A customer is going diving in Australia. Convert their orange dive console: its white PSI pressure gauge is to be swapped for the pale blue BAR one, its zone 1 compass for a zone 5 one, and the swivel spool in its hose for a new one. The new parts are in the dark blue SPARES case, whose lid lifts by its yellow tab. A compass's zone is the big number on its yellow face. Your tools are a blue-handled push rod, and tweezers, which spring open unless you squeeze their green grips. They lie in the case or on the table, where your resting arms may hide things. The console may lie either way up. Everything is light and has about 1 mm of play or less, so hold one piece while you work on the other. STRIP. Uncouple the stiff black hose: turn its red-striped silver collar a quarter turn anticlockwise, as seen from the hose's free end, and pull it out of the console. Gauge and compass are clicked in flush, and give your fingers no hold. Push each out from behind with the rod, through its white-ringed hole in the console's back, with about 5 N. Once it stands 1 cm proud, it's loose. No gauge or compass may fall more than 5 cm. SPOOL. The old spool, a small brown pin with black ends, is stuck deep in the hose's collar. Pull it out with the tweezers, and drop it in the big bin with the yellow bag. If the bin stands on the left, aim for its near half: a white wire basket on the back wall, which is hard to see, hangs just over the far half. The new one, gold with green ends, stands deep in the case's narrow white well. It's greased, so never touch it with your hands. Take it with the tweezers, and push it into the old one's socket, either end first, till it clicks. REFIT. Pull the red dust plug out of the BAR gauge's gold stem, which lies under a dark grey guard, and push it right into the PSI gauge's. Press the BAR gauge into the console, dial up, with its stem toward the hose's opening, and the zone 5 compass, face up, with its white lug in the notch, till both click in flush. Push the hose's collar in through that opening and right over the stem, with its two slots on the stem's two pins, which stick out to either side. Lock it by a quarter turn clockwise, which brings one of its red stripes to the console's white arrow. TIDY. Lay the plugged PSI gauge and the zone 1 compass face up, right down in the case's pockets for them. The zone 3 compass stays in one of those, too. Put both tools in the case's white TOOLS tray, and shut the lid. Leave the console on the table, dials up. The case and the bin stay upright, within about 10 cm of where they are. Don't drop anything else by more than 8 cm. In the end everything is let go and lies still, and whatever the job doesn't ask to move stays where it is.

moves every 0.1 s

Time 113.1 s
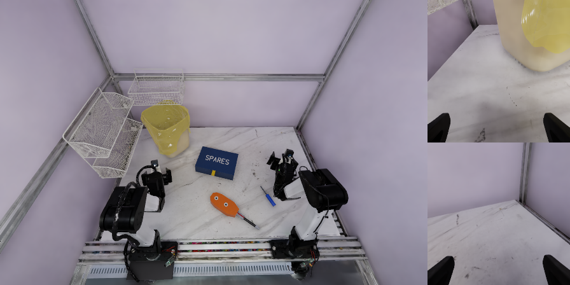C551 R603698393532516593594503467094 L431710374470539587595513527093

L515499498498503499500
L530498496495506498500
L539496494494507498500
L539493494494506498500
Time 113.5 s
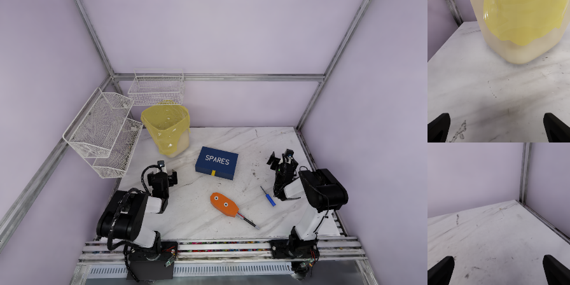C551 R603698393532516593594503467094 L441710373479543588598513517093

L536494494493504498500
L534496494492504498500
L534496493492503498500
L535497493492503498500
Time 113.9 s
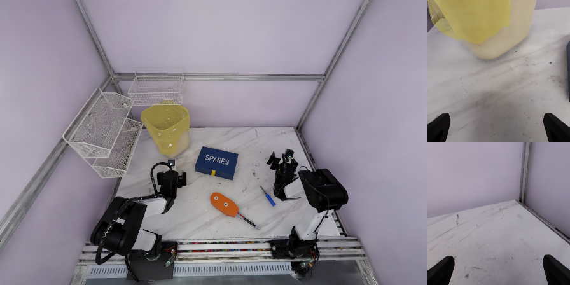C551 R603698393532516593594503467094 L455709371489550586599511507093

L534496493492503499500
L534495493492503499482
L534494493493503499482
L533493493493503498490
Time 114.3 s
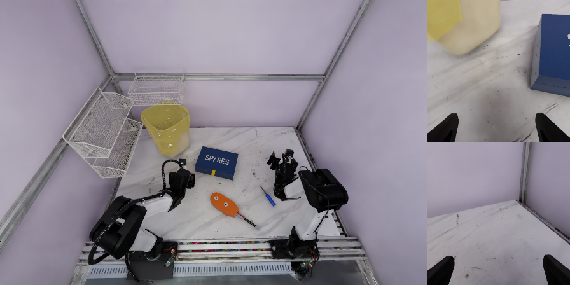C551 R603698393532516593594503467094 L470708369498557582599509496076

L534494493493504498482
L535495494492504499483
L535496494492504499491
L536499493491504500486
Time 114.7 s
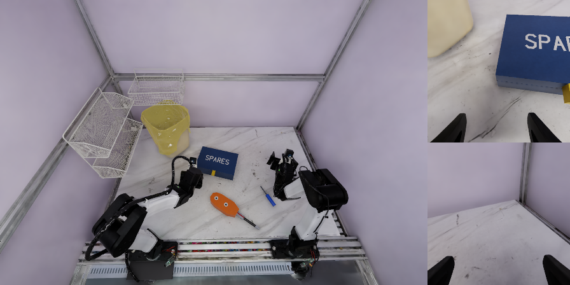C551 R603698393532516593594503467094 L483705367506562578599506488056

L535500492491504500486
L533500493492504500493
L522501495494503500500
L518501495494502499500
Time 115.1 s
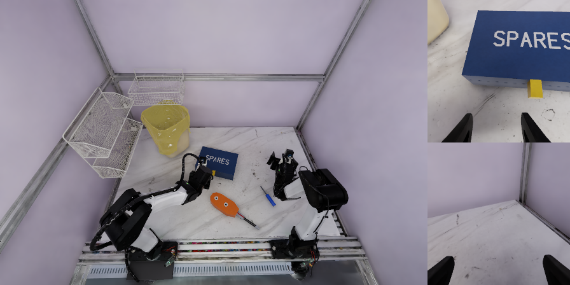C551 R603698393532516593594503467094 L494705366511567573598504481046

L517501495494502499500
L520499497495503499500
L519498497496503499500
L515499497496502500500
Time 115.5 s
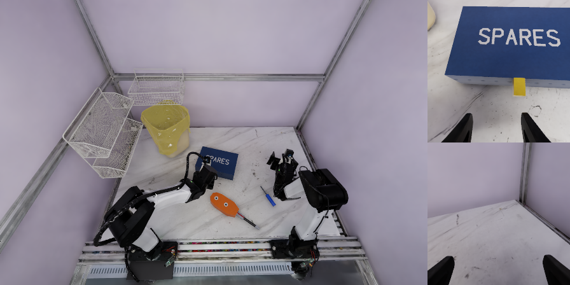C551 R603698393532516593594503467094 L499705365514570570598503478046

L511499498497502500500
L510499498497502500500
L510499499497501500500
L511499499497501499500
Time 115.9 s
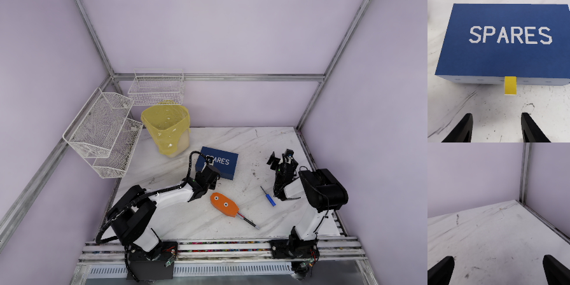C551 R603698393532516593594503467094 L502705364515571568597502476046

L511498499
L507499499
L504499500
L502498501
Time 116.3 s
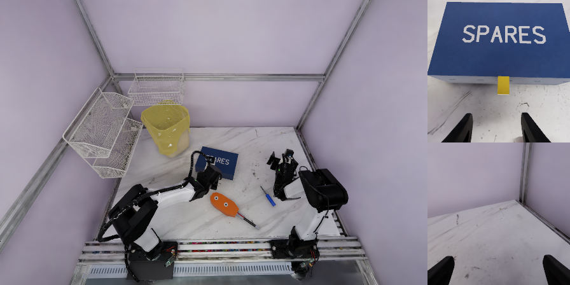C551 R603698393532516593594503467094 L504705364516572567597501476046

L502498501
L502498501
L502497501
L502498501
hold
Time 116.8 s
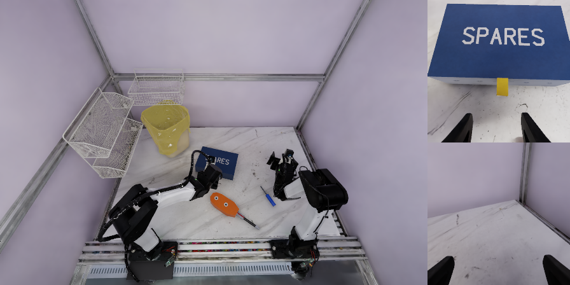C551 R603698393532516593594503467094 L504704364516572567597500476046

hold
hold
hold
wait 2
L502505506500501500500
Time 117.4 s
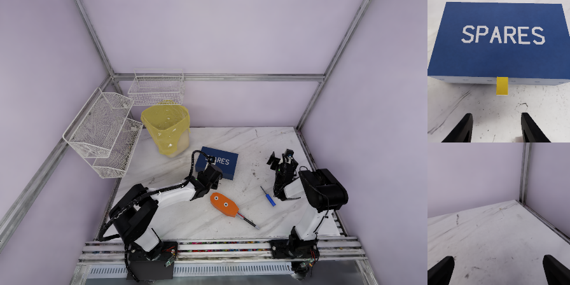C551 R603698393532516593594503467094 L504705364516573567597501476046

L505511511
L505510511
L506509513
L505504515503502498500
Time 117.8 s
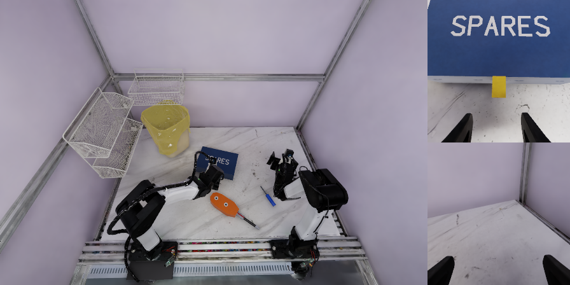C551 R603698393532516593594503467094 L506710365515575565597502475046

L506503517504502498500
L505501513503502499500
L505500512503501498490
L504499512503501498490
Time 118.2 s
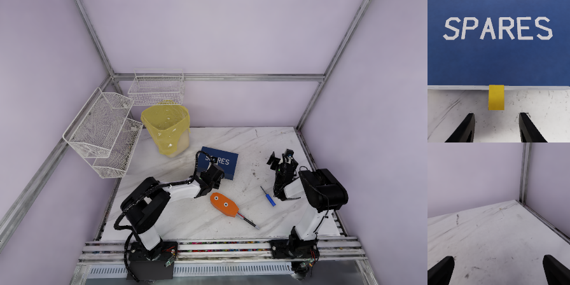C551 R603698393532516593594503467094 L507712367516574565597502474039

L503501512503501498495
L503503512
L504502512
L504501511
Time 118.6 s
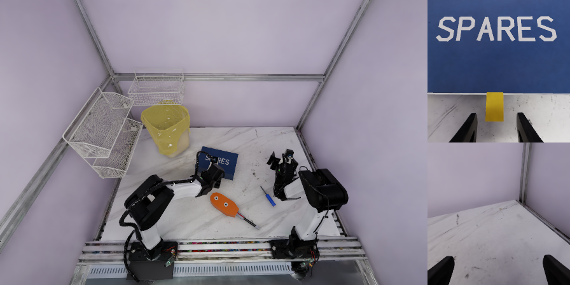C551 R603698393532516593594503467094 L508714369517574565596501474036

L502498509
L501497507
L500496507
L500496506
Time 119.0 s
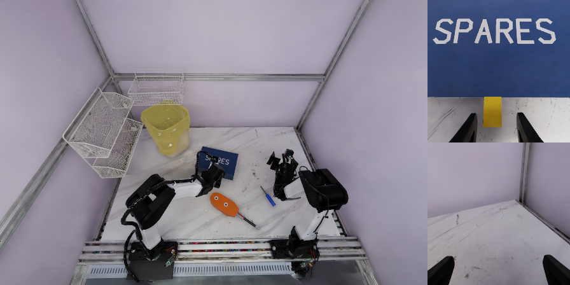C551 R603698393532516593594503467094 L508715370517574565596501474036

L500497506
L500497505
L500497505
L500498503
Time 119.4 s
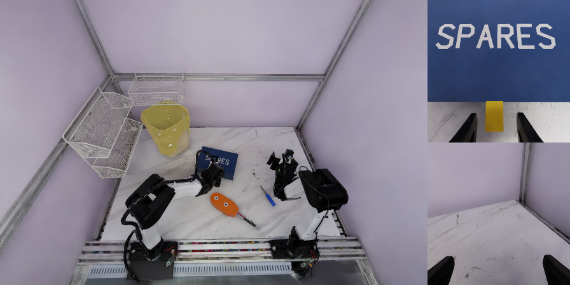C551 R603698393532516593594503467094 L508714371518573566596501473036

hold
hold
hold
hold
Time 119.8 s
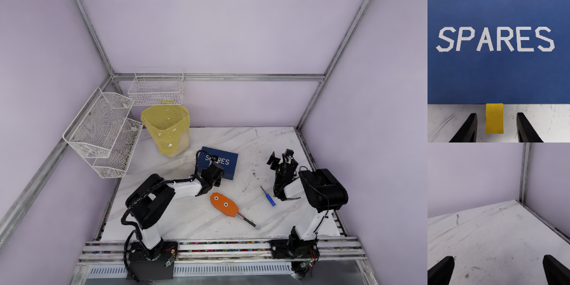C551 R603698393532516593594503467094 L508714372518572567596501473036

L500501499499500501476
L499501499499500501476
L500501499500500501488
L502501498
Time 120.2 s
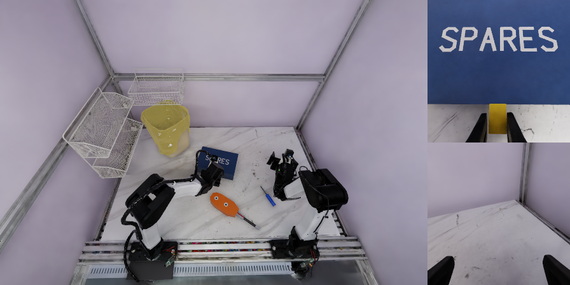C551 R603698393532516593594503467094 L508714372517572567597501474016

L502501499
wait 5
L500492501
L501484502501500499500
L502467506502500499500
L503452509504501498500
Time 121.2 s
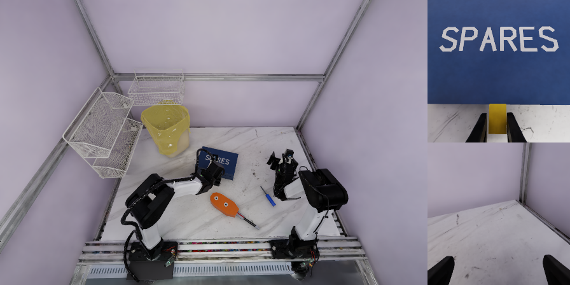C551 R603698393532516593594503467094 L508712372516574565597502474016

L506434517507501497500
L509419526510501496500
L509428524512501495500
L512426536514500494500
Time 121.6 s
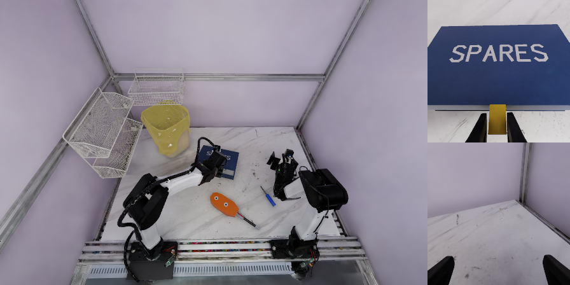C551 R603698393532516593594503467094 L510699377516574565596502473016

L512430543513500494500
L514437548512500495500
L514451547510501496500
L511470539507501499500
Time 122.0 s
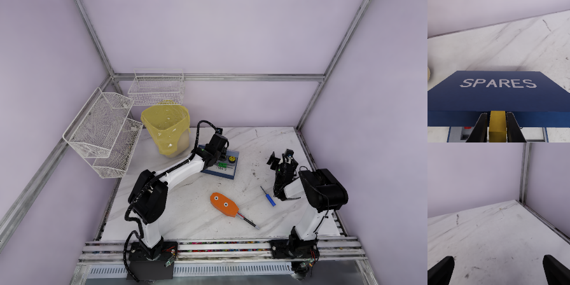C551 R603698393532516593594503467094 L514682393519566573597500475016

L507481527504501500500
L509487528504501500500
L509491532504501500500
L512492540504501499500
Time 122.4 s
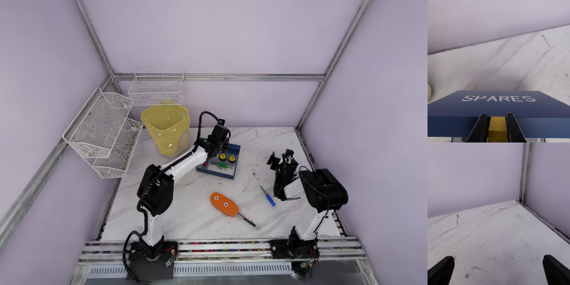C551 R603698393532516593594503467094 L516677404519562576597501475016

L511496530503502499500
L510503529
L509508531502501500500
L511510535
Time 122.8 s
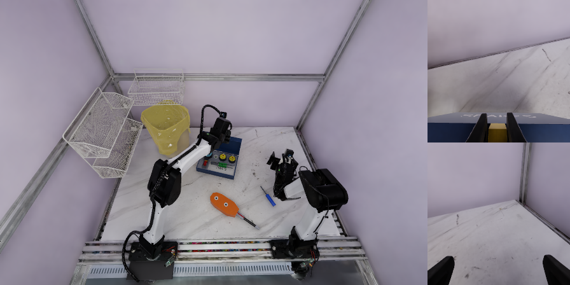C551 R603698393532516593594503467094 L520676416520558579597500475016

L512516535502501500500
L512520535502501500500
L508519524
L507520519
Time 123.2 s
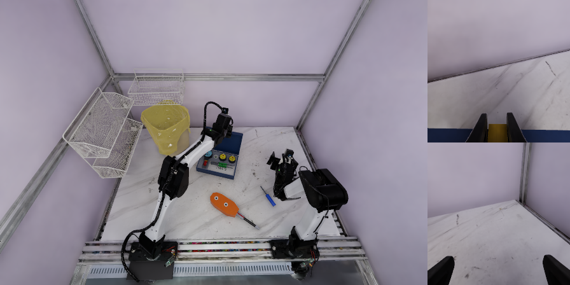C551 R603698393532516593594503467094 L523678427521554581597500475016

L505520516499501501500
L504519512
L503517506
L501514500497501502540
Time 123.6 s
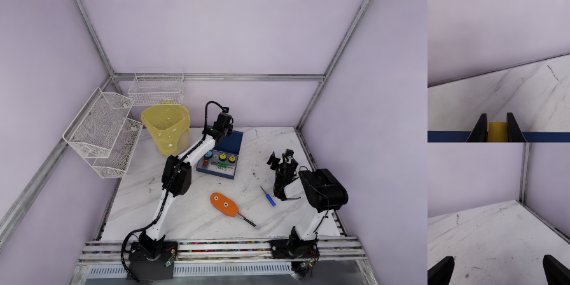C551 R603698393532516593594503467094 L524681432522553582597500474024

L500513499497501502540
L499510499497500502522
L499507498
L499507497
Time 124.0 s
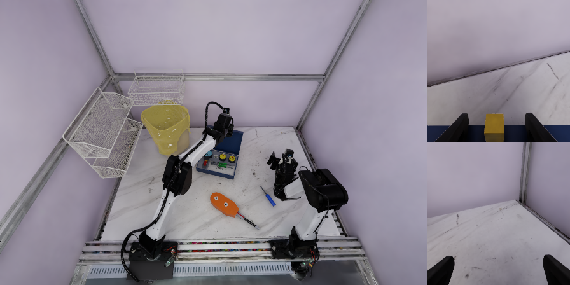C551 R603698393532516593594503467094 L524682432522554581596500473055

L498507498
L498501499499500500500
L498495501500500500500
L499486501502500499500
L500477500503500498500
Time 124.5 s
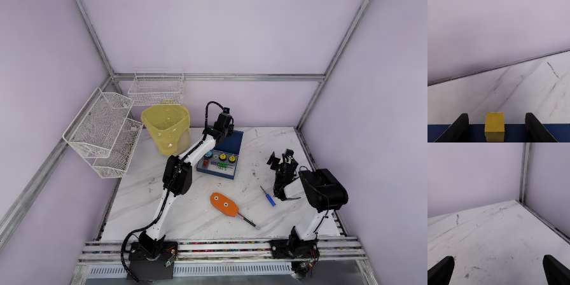C551 R603698393532516593594503467094 L524682431522555581596501473055

L501467501506500497500
L501458502508500496500
L501461502508500496500
L500467502507500496500
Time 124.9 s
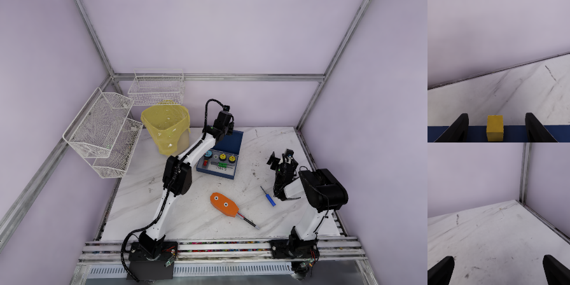C551 R603698393532516593594503467094 L524678432522553582596501473055

L500473501506500496500
L500473501505499497500
L500473500505500496500
L500473501506499496500
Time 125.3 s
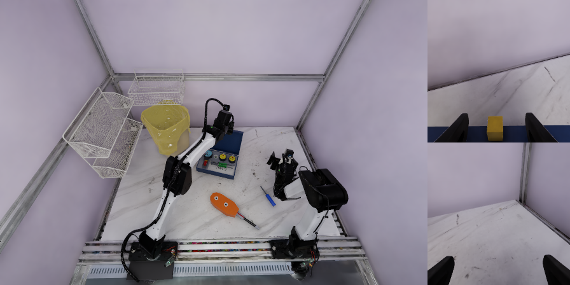C551 R603698393532516593594503467094 L524677432523553582596501473055

L499478501505499497500
L500479500505500497500
L499480501504499497500
L499482500504499497500
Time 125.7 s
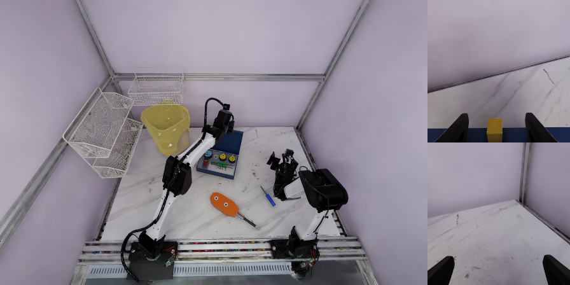C551 R603698393532516593594503467094 L525675432523551583596500473055

L499485499503500498500
L499489500
L499497500
L500506500
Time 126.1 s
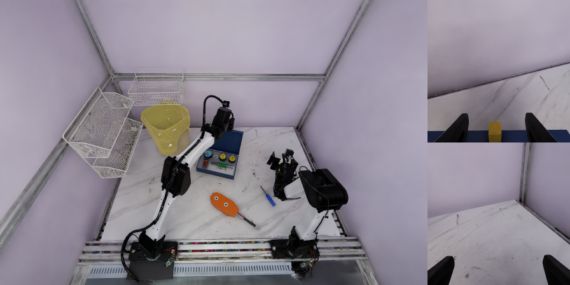C551 R603698393532516593594503467094 L525669432524547585596499473055

L500509500
L500509500
L500509500
L500509500
L501508500
L500507500
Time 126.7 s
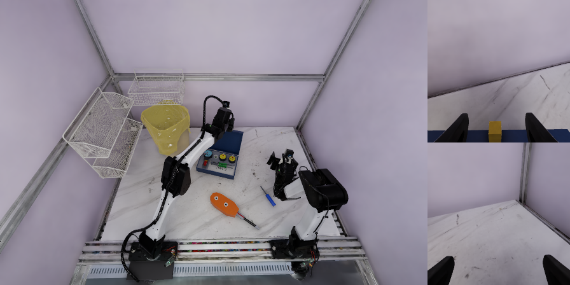C551 R603698393532516593594503467094 L525670432524548584596499473055

L500506500
L500506500
L501505500
L500505500
R491502488497494499500 L499508488498506503500
R482504476494489498500 L499511476498513505500
R480504474493488497500 L500505474499514504500
R475500473493485497500 L502482473504518502500
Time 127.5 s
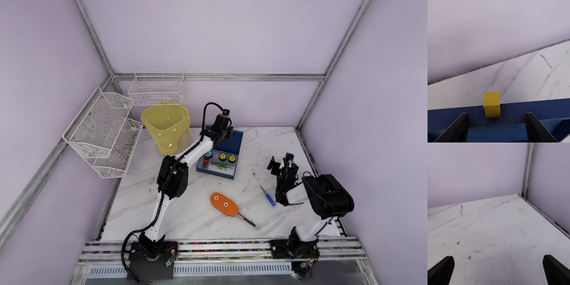C551 R601699387526520594596501473094 L524680425528556578593502465055

R470503472492482496500 L501477471504520502500
R474507473491484496500 L501480475504518501500
R472510471490483496495 L500481475504519501507
R471512469489482495495 L500482473505520502507
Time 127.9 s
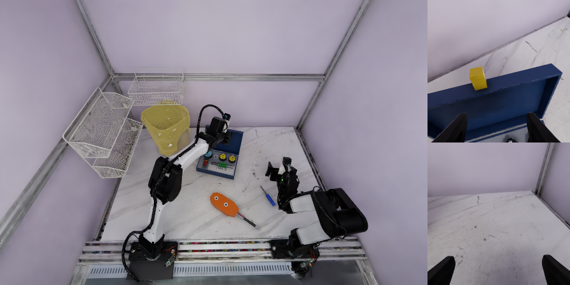C551 R593698378512525596599497488091 L523681416539559571586505449059

R473513471489484495500 L500484476504518502500
R473513469488484495483 L501483474504520502516
R472516467487483495483 L502484472504521502516
R476518468487485495490 L500487473503519501508
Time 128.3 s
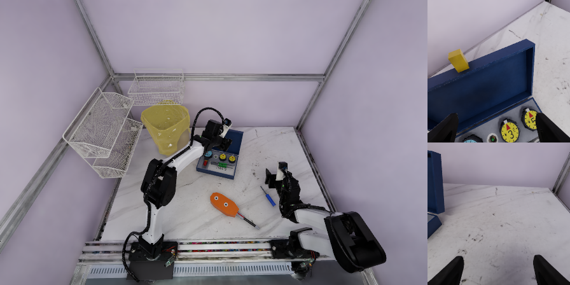C551 R585698369498530595600494504073 L523682407548562562575508434076

R475521466486484495483 L500489471503520502515
R474525463484483494483 L500491468502521503515
R477524465485484494491 L499492471502519503508
R477524463485484494494 L499495468501520503500
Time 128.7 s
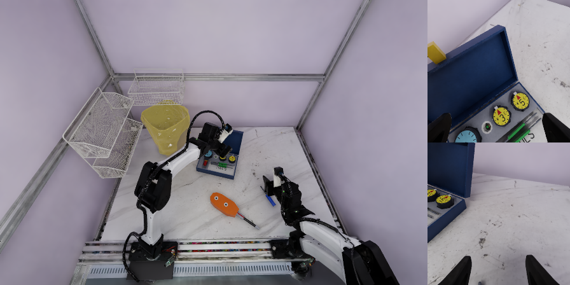C551 R578699361485537592598491520055 L522682399556564553562510422091

R476527461483483493494 L498498465500521504500
R478525464485485494500 L497499468499519503500
R478524463485484493500 L497501465499520504500
R478523461484484493500 L497502463499522504500
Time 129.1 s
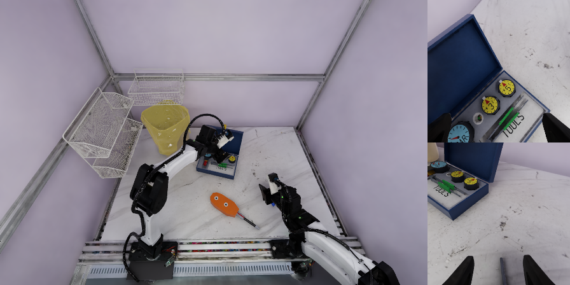C551 R570702351472546584593490536051 L522685390561567542547511413091

R480519465486486494500 L497502466499519503500
R480514465487485494500 L497503464498521504500
R478509465488485494500 L497505461498522504500
R480504470490487496500 L497504465498519503500
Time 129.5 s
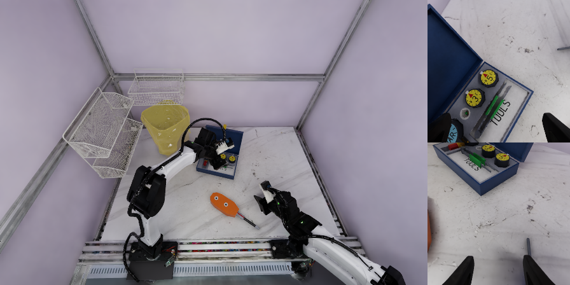C551 R563707340461557572584490553051 L521688381564571529530512405091

R480503468490486496500 L496507462497520504500
R480504467489487496500 L497508459497522504500
R482502471491488497500 L498506462497520503500
R481501470491488497500 L497508458497521503500
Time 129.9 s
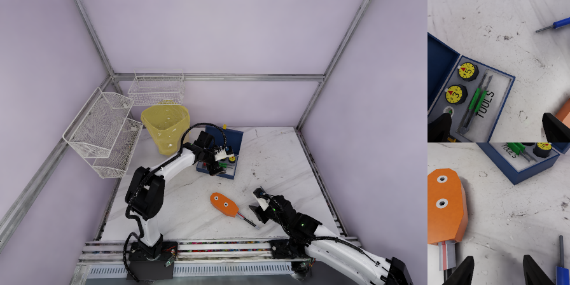C551 R555709330452565559574492567051 L519692373563575517514511402091

R481503468490488496500 L497509456497522504500
R482502471491489497500 L498508460497520503500
R481501471491489497500 L499509458496521503500
R481501470491489497500 L498512455495522504500
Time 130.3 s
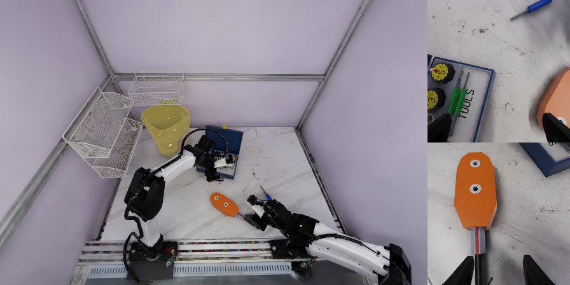C551 R549711320447572546562496578051 L519696364561579506496511401091

R481499473492490497500 L497510459495520503500
R489497484494495498500 L497512455495522504500
R496495495497500500500 L495515452494523504500
R499494499 L496512458494519503500
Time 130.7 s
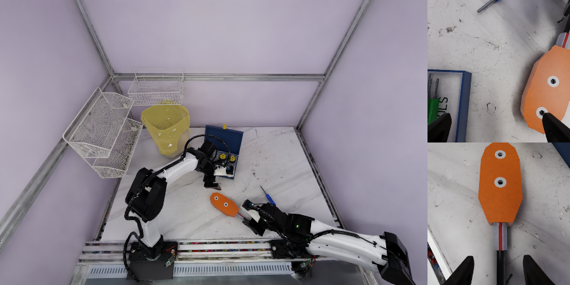C551 R546712315446575538557499582051 L518701354556583493476508403091

R499494499 L495513457493519504500
R499494499 L495511460494518503500
R499494499 L495512460493518504500
R498495499 L495509467493514503500
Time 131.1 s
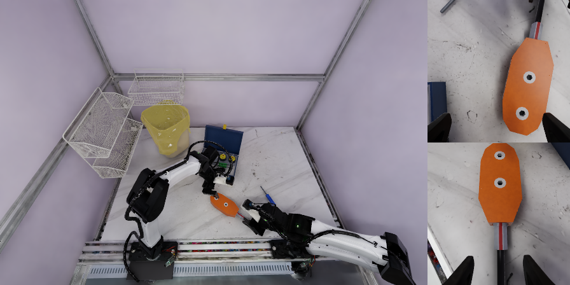C551 R545711315446575538557499582051 L518705345551585484460506408091

R499497499 L495507471493512502500
R500499500 L495509473493510503500
L495510472492510503500
L495510473492509503500
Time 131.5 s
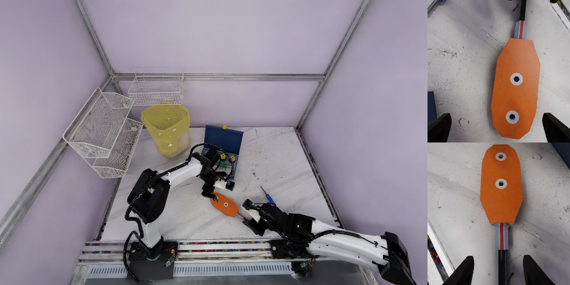C551 R545711315446575538557500582051 L518706341548585479452506412091

L494509475492508503500
L494510477492507504500
L494509477492506504500
L494510477492506504500
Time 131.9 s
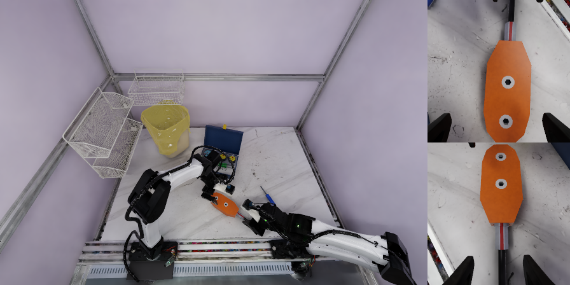C551 R545711315446575538557500582051 L518707338546586477447505415091

L493510479492505504500
L493509482492504504500
L494507485492503504500
L494507486492502504500
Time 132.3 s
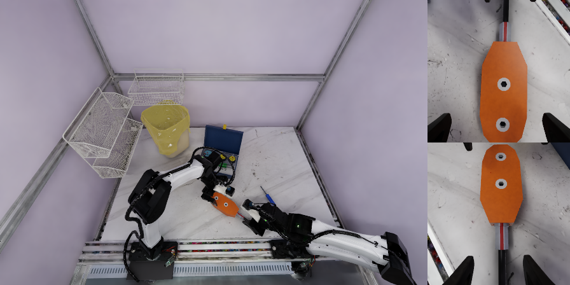C551 R545711315446575538557500582051 L518708337545586475445505417091

L494507486492501504500
L495506487493501503500
L496505489494501502500
L497503492495501501500
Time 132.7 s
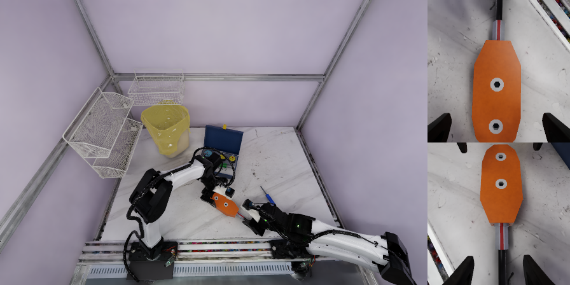C551 R545711315446575538557500582051 L516709335542586472444500417091

L498502494496500501500
L499500496
L501499498
hold
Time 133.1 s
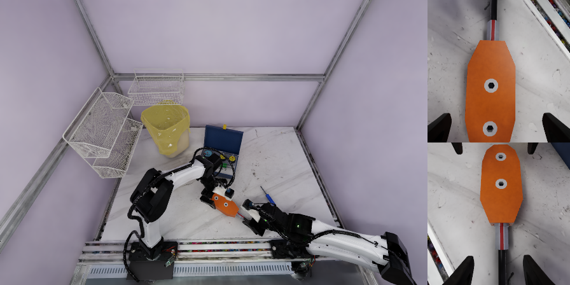C551 R545711315446575538557500582051 L516709333541586469444498417091

hold
hold
hold
R497508502 L501509502
